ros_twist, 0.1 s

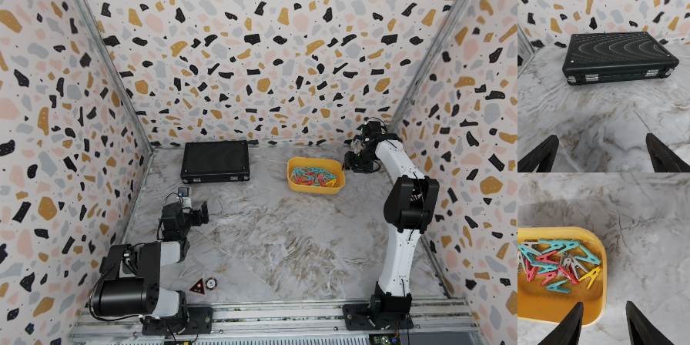R 511 -318 120, 32 12 -94, -11 -98 -16, 45. L 364 301 93, 91 -7 -40, -6 -100 3, 94. Camera -134 80 879, 64 -3 -77, -2 -100 2

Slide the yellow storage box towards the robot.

right_twist: {linear: {x: 0.004, y: -0.003, z: -0.005}, angular: {x: 0.00, y: 0.00, z: 0.00}}
right_gripper: {position: 0.045}
left_twist: {linear: {x: 0.000, y: 0.000, z: 0.000}, angular: {x: 0.00, y: 0.00, z: 0.00}}
left_gripper: {position: 0.094}
